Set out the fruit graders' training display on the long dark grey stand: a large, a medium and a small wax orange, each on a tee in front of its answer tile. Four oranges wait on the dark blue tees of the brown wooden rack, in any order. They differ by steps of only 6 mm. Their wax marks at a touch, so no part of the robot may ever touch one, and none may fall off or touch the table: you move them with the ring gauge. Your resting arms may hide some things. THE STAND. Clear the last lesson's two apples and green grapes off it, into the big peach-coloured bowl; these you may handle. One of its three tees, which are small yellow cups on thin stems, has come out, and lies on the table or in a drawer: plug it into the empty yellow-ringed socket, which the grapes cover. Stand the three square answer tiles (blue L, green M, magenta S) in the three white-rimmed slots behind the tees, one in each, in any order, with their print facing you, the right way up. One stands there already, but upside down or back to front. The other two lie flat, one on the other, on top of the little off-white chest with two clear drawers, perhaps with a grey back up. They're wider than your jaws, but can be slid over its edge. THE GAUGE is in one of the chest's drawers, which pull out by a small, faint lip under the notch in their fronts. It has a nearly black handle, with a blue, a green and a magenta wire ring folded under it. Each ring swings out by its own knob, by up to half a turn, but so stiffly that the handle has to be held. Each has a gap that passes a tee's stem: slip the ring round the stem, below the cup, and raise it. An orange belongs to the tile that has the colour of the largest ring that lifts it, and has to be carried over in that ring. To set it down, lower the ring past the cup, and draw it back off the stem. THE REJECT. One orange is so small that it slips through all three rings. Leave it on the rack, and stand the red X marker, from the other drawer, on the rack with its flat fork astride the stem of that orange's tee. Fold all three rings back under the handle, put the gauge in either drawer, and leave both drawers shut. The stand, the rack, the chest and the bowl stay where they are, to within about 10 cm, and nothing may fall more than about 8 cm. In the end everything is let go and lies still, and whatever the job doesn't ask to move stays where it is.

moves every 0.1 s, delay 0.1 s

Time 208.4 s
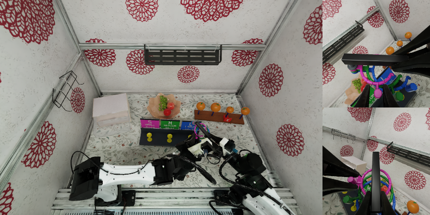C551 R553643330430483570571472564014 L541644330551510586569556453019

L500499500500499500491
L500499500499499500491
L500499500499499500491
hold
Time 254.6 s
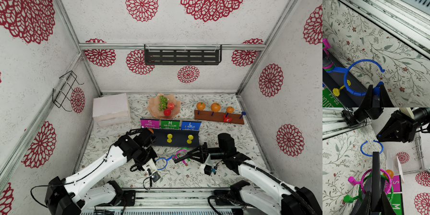C551 R536679321404527503477413544014 L493683309540592497420533449010

R497502496502496499490 L497495493
R498502496501497499490 L498495493
R498501496501497499490 L498495492
R498501496501497499490 L498495493
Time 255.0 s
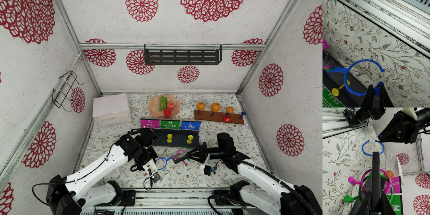C551 R535680321404528502476413542014 L493683309538593497419531450010

R498501496501497499490 L498496493
R499502496 L499497494
R500502497 L500497495
R500501498 L500497497
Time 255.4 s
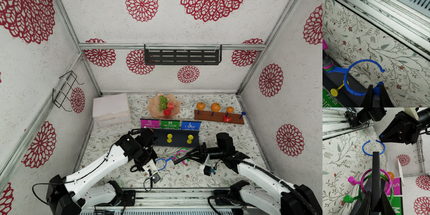C551 R535680320404528501475413542014 L493682308536593496419530450010

L500497498
L501497499
R500502499 L501497499
R501502499 L501498499
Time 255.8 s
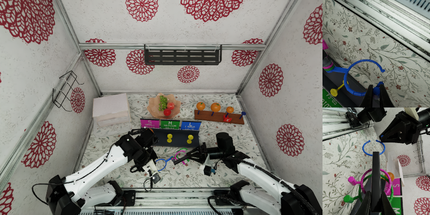C551 R535680320404528500474413542014 L493682308536593496419529449010

R501502499 L501498500
R501502499 L501498500
R501502499 L501498499
R501502499 L501499499
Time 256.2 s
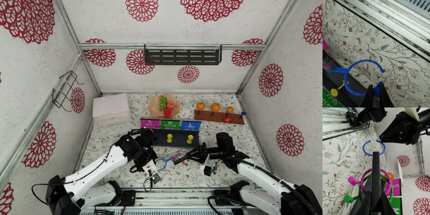C551 R535680320404528500474412540014 L493682308536593496419530449010

R501502499
R501502499
R501502499
R501502499 L501499500500501499514
R501502499 L501499500500501499512
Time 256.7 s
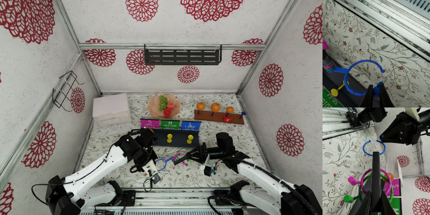C551 R535679320404528500474412540014 L493682308537593496419530450010

R501502500 L501500500500500500510
R500500501496502500490 L497506502500499503500
R500499501496502500490 L495507504500499504500
R499499501496502500490 L494505504500499504500
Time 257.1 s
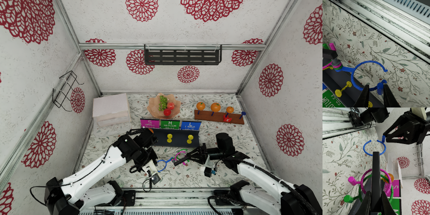C551 R535680319404529499473411537014 L494679306540591495420533450021

R500498502497502500490 L492500504500499504500
R500498502 L490494503500499504500
R500498501 L487487502499494504500
R499498501 L483484499497490504500
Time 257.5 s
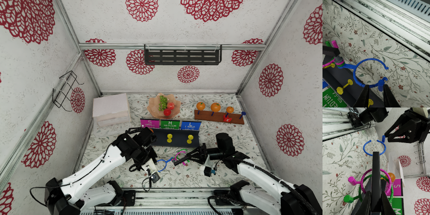C551 R535681319404529500474413541014 L493677308541591496420533450021

R504495505499504502490 L478481500494478502500
R508492508498509503490 L474478501492467500500
R517488514494521505490 L472477506492456496500
R525485520489531507490 L471478510492451494500
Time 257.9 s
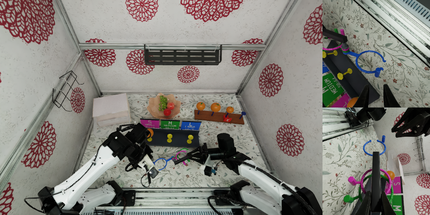C551 R536680320404528504477413544014 L488670309543590502433534434021

R534483524486542511490 L471484518491447492500
R539483527483549513490 L471488526492445491500
R541484527482552516490 L472495535492444491500
R542485528479553519490 L472498543493443490500
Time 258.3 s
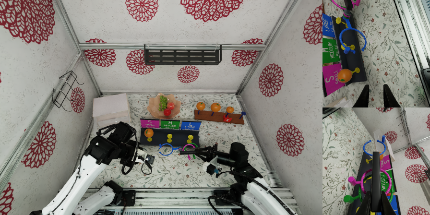C551 R546673324410519539506416554014 L480663314547586520478534409021

R543492529477551521490 L470505554495443490500
R544498528476550522490 L468512560495443490500
R544498527478548523490 L469519557495449493500
R544494525482547523490 L472522553495455494500
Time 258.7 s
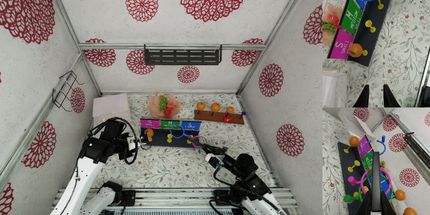C551 R554668328428512568541428556014 L473661325543582537526528408021

R545482521488546527490 L478520541497467497500
R547470518494547530490 L481517530498476499500
R548464514497546535490 L486512520500484501500
R549466511497546537490 L489507513501489503500
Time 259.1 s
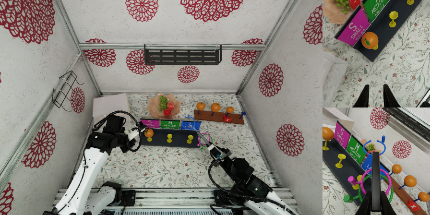C551 R563669332458515589576453544014 L467668337534583544558518421021

R548475510495546536490 L491507510501493504500
R545483509493544535490 L491508508501494504500
R538497513490540528490 L492508508501495504500
R532509515488535522490 L492508508501495504500
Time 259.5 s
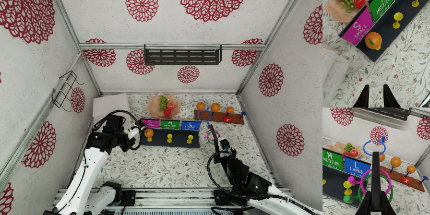C551 R572665335490516598597482513014 L467668339533583545561518423021

R525524520485527517490 L493507506500496504500
R522534524484521515490 L495504504500497503500
R517535527487513514490 L497502502
R508533529491505514490
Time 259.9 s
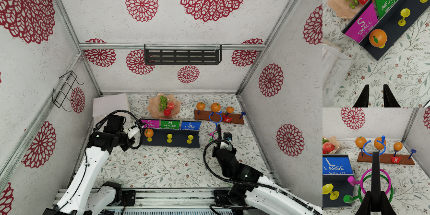C551 R580674340514532594599493488014 L465669340529584547564520425021

R504530528495502511490
R503528528498500508490
R500518527501499505490
R499509528504498503490
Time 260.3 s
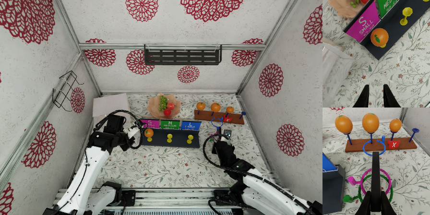C551 R587690348521549585597499477014 L465669341527584547564521426021

R497499523505498501490
R498495520506498501490
R498491514506498500490
R499491510506499500490
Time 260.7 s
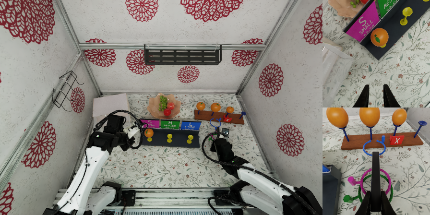C551 R587695352520551584597501477014 L465669341527584547564521426021

R499491507505499499490
R500493505504499498490
R500494505503499498490
R500494504503499498490
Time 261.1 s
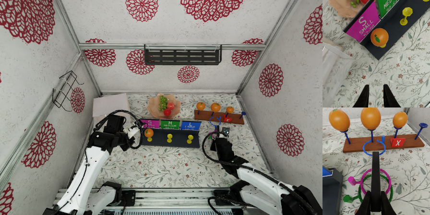C551 R587694354519549585597502478014 L465669341527584547564521426021

R500495504
R501496503
R501498502
hold
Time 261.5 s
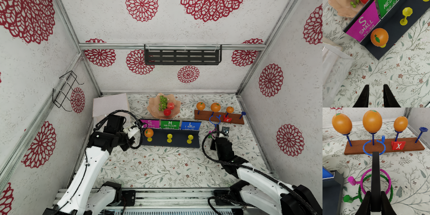C551 R586693355518547586598501479014 L465669341527584547564521426021

hold
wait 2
R501501500
R501502501
R501505503
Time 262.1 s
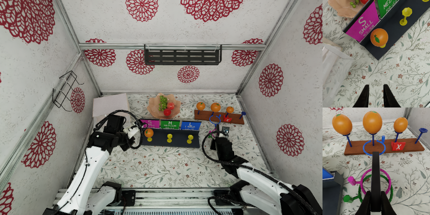C551 R587693355518547587598501479014 L465669341528584547564520426021

R501507506501500500490
R501508508
R500507510502498501490
R498504513503497501490
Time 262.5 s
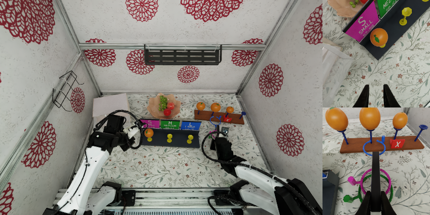C551 R588697356520548585597499477014 L465670340528584547564520426021

R497502515503497501490
R497499517503497501490
R497496518503497502490
R497493521503498502490
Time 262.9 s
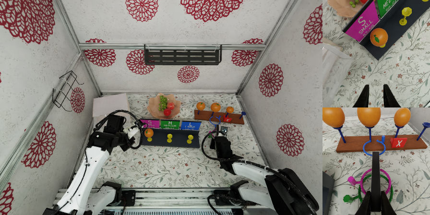C551 R589700359520548585597498478014 L465670340528584547564520426021

R495490523504498502490
R494487527505497502490
R495486528505497502490
R496487528504498502490
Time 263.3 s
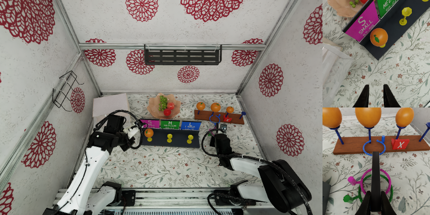C551 R590702363521549584597497478014 L465670340528584547564520426021

R495483533506498503490
R500500500500500500490
R500500500
R499499493
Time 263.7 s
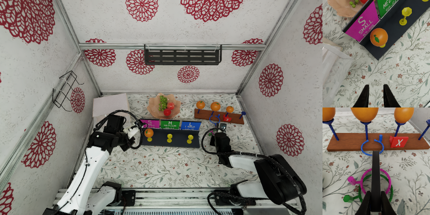C551 R592704364523551583597496476014 L465670340528584547564520426021

R498499498
R496499500
R496499500
R497499500
R496498499
R495497499
R494494498501498501490
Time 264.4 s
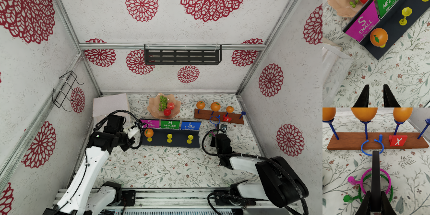C551 R592704363522551583597496477014 L465669340528584547564520426021

R494493497501498502490
R493490495502498502490
R492490494501498503490
R492492493501498503490
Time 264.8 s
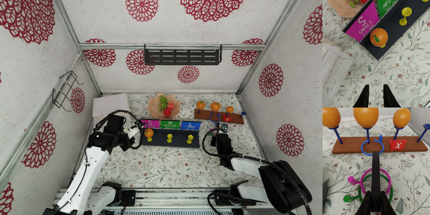C551 R591700363521548585597498478014 L465669340528584547564520426021

R493494494500499503490
R495498495
R496500495
R497500496
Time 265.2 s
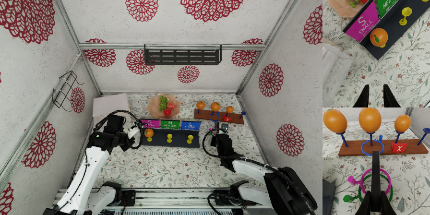C551 R589697362519546587598500479014 L465669340528584547564520426021

R497500497
R497500499
R498500499
R498499500
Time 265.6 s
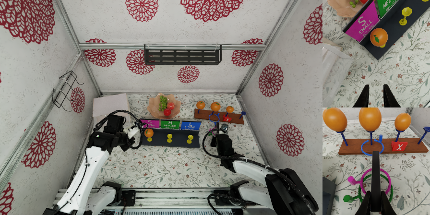C551 R589698361518547586598500479014 L465669340528584547564520426021

R498499500
R498499500
R498498501
R499497501
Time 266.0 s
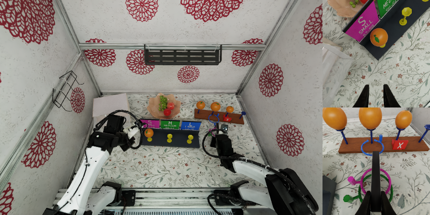C551 R589698361518549585598500479014 L465669340528584547564520426021

R500496502
R500496502
R500496502
R500497502
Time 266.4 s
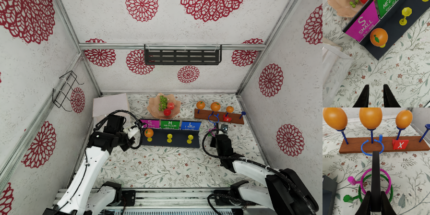C551 R589698361518549586598501479014 L465669340528584547564520426021

R501498501
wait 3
R501498502502500500490
R501496505
R501494509503501500490
R501493512503501500490
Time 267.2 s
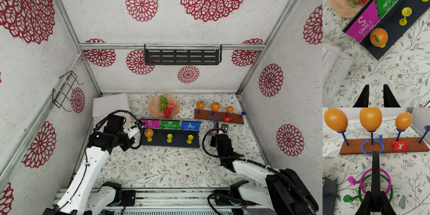C551 R589697361518548586598501479014 L465669340528584547564520426021

R501494515503501500490
R502497516503501500490
R503498517
R503499517502501500490
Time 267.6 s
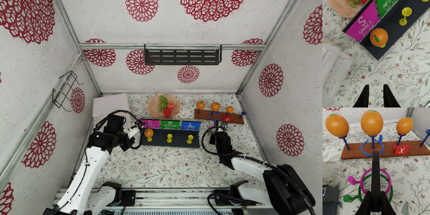C551 R588696365519546587598502478014 L465669340528584547564520426021

R502497519502501500490
R500497520
R500499520501501500490
R501501520
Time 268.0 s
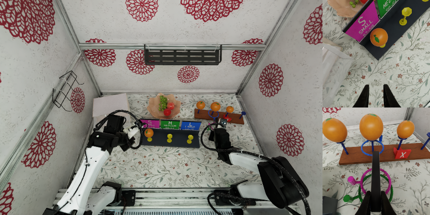C551 R589696369520546587597502476014 L465669340528584547564520426021

R502502516500501499490
R503502512
R503498507499500499490
R503495504
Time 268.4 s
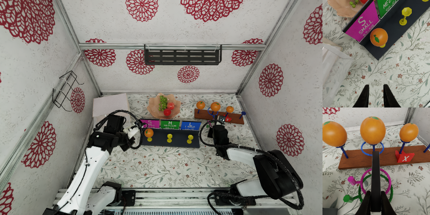C551 R588695374521546586597502475014 L465669340528584547564520426021

R503490502
R504487498497500498490
R504483497
R504482497
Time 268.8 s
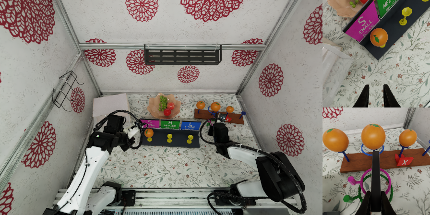C551 R588691376521545587597502475014 L465669340528584547564520426021

R504486497497500499490
R504489496497500498490
R504489497497500498490
R504485498
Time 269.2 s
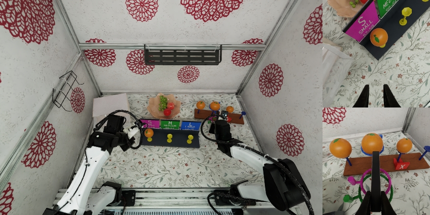C551 R588685375522546586597502475014 L465669340528584547564520426021

R503481500
R503479500
R503484500
R503488500
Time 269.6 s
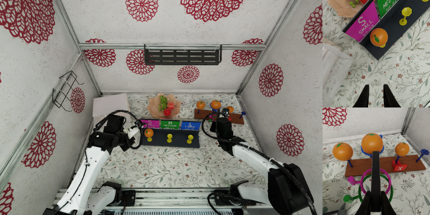C551 R588680375522546586597501475014 L465669340528584547564520426021

R503494500
R503496500
R503496501
R503495501
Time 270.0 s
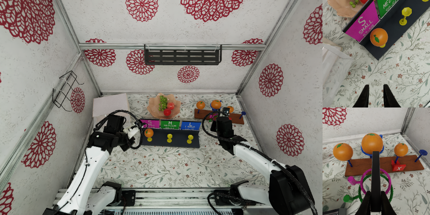C551 R588679374522548585597500475014 L465669340528584547564520426021

R503494502
R503493502
R502494502
R500495502
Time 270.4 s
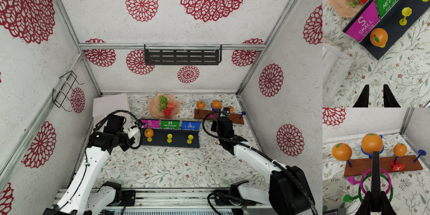C551 R589679374523548585597500474014 L465669340528584547564520426021

R499497502
R499498502
R499498501
R499499501
